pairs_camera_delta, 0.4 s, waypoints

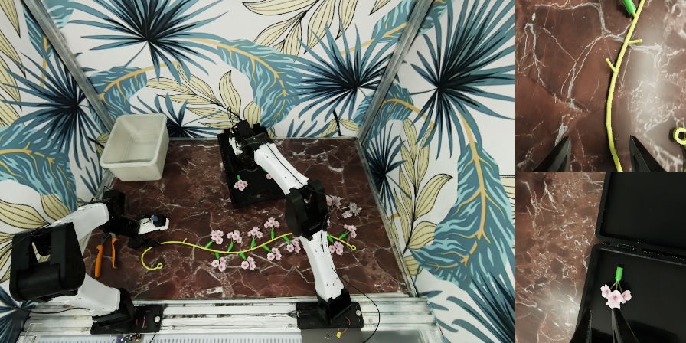R -77 -16 951, -35 27 90, 88 -23 41, 20. L -347 229 873, 54 44 71, 14 79 -59, 55. Camera 880, 1 -60 -80

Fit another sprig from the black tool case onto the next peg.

R: position x=+1 y=+6 z=+59 rotation rx=-6.4 ry=+5.4 rz=+10.7 grip=+1 | L: position x=+0 y=+0 z=+0 grip=+1
